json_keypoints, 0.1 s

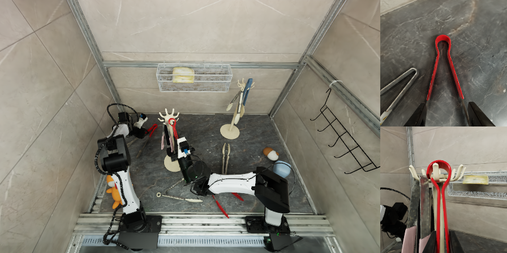R 281 129 334, 89 36 28, 37 -93 0, 15. L 522 379 67, 54 -33 -78, -50 -87 2, 49. Camera -114 72 885, 64 0 -77, 1 -100 1
{"right": {"points": [173.8, 86.1, 300.8, 274.3, 145.4, 333.9, 287.3, 113.1, 333.8]}, "left": {"points": [456.9, 418.1, 160.0, 504.6, 348.9, 67.6, 538.8, 408.5, 66.2]}}

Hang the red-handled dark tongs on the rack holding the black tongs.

{"right": {"points": [180.9, 89.3, 280.9, 279.7, 142.4, 324.6, 287.5, 124.0, 324.7]}, "left": {"points": [456.9, 418.2, 160.0, 504.2, 348.5, 67.8, 539.0, 409.0, 66.3]}}
